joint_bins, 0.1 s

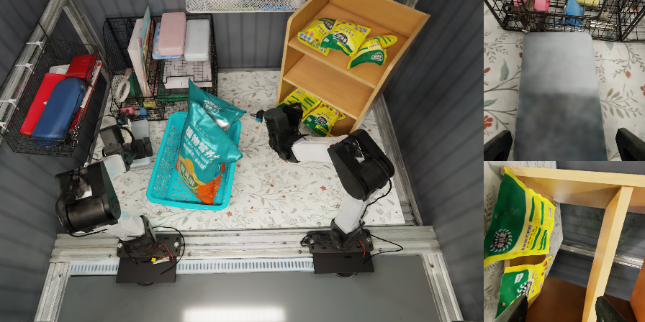R joints 33 101 49 21 57 -69, 420 -192 133, 85 -43 -30, 31 -6 95, 57. L joints 17 85 33 6 6 7, 354 390 51, 69 9 -72, 14 -99 1, 89. Camera -186 -5 936, 46 1 -89, -2 -100 -2

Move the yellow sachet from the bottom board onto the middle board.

130 144 130 141 130 130 151 128 128 128 128 128 128 255
